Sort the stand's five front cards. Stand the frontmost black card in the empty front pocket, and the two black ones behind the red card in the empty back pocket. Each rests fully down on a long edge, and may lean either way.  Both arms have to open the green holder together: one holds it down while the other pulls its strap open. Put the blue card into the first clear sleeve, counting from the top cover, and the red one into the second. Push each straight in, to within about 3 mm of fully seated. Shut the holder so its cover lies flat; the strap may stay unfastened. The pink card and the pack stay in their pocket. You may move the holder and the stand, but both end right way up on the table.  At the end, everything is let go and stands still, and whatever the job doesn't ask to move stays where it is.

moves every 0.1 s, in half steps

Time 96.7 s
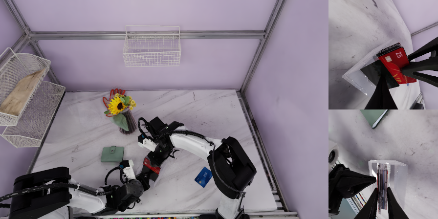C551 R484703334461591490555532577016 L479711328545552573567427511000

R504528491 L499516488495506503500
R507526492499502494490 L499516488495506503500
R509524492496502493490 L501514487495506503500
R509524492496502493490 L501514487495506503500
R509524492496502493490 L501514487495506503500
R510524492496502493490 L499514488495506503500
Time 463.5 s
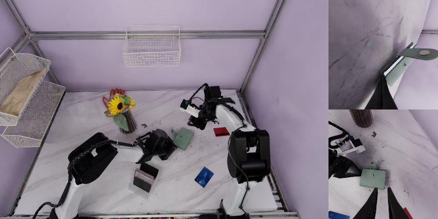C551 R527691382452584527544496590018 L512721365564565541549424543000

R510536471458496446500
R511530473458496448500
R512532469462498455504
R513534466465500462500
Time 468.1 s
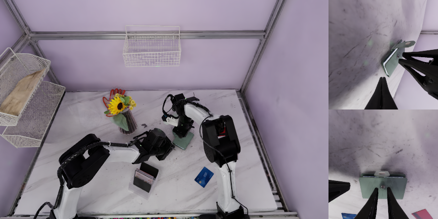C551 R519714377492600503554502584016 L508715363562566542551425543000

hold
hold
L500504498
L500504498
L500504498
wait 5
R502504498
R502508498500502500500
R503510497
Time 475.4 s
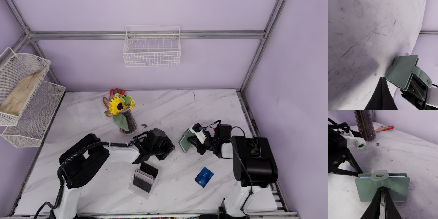C551 R527709370425543549556503583004 L509715362562566542551425543000

R505468503526496537500
R505468503526496535500
R505470503525496531500
R505470505523496530500
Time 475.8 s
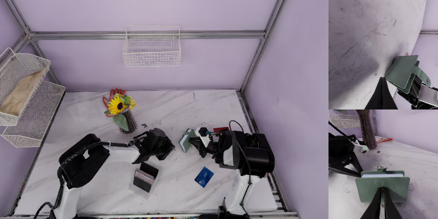C551 R528709369419526553556504583004 L509715362562566542551425543000

R505470505522496526500
R505470505519496522500
R503470505516496515500
R502472508512498510500
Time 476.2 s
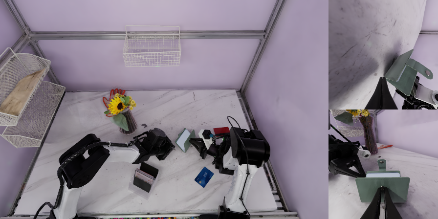C551 R528708368417514553555505584004 L509715362562566542551425543000

R502474508511498504500
R504478511509500502500
R504484511508500500500
R504484511508500500500
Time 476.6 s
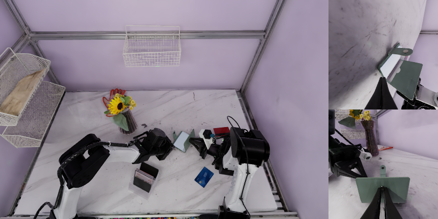C551 R528706368416512553554505584004 L509715362562566542551425543000

R504486511508500500500
R504490511506502499500
R506492511
R506496509
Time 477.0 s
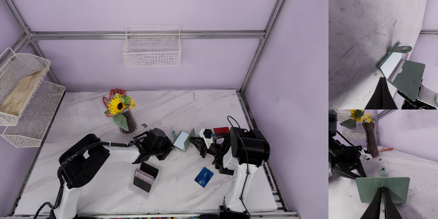C551 R528705369416511553553504584004 L509715362562566542551425543000

R504496507
R503498505
R501498504
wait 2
L509500514498500502500
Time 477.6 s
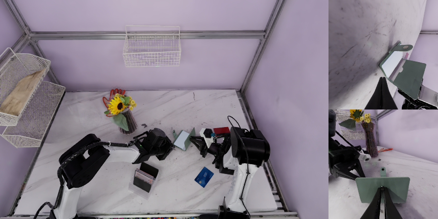C551 R529705369416511553554503584004 L509715363562566542551425543000

L520500526497502503500
L528498537495502503500
L524498536495502503500
L514500526495502503500
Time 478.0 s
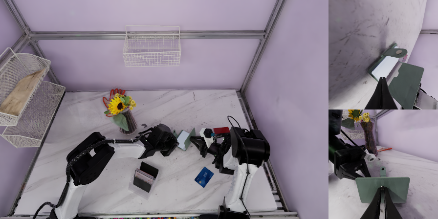C551 R529705369416511554555504584004 L515715367562567540551426544000

R500498500 L501514514495500505500
L494522510
R500500500 L492526510
R498500500 L494520511
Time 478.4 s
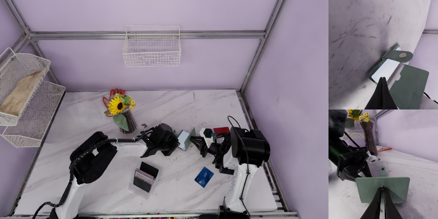C551 R529705370417511554555503584004 L516717368562568539552427545000

R500502500 L492520510
R500504500 L490526508
R500504500 L487530507
R498504500 L487534505
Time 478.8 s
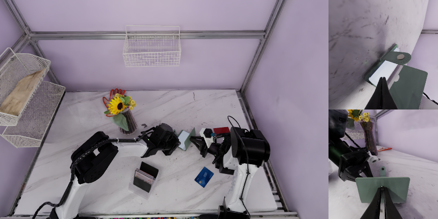C551 R529705370417511554555503584004 L517717369563567540551426544000

R500504500 L484534503
R500504500 L482534502495500505500
R500504500 L482534500495500507500
R500504500 L480534500495500507500
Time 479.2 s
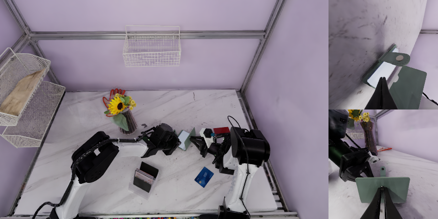C551 R529705370417511554555503584004 L517717369564566541550425543000

R500504498 L479534498495500507500
L479534498493500508500
L479532498494500510500
L479532496494498510500
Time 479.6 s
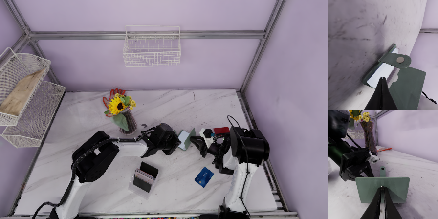C551 R529706370417511554555503584004 L517717369565565540550424542000

L481532496496498509500
L481530496496496509500
L481530496494496510500
L481530496494496510500
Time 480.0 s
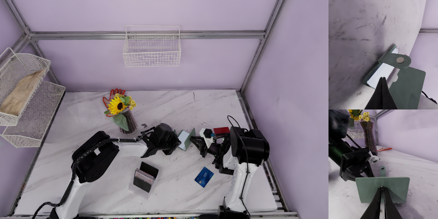C551 R529706370417511554555503584004 L517717369565565540550424542000

L481528496494496510500
L483526496494496510500
L483526496496496509500
L483526496496496509500
L483526496494496510500
L483526496494496510500
L483526496494496510500
L483526496494496510500
L483526496494496510500
L483526496494496510500
L483526496494496510500
R501500496500498502500 L483526496494496510500
R505500495501498504500 L483526496494496510500
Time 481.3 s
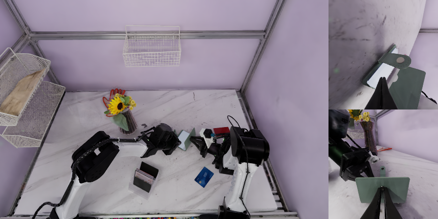C551 R529706370417511554555502584004 L517717369565564540550424542000

R509500492503498505500 L483526496494496510500
R512498489501498506500 L483526496494496510500
R514498489501500506500 L483526496494496510500
R514494489501500506500 L483526496494496510500
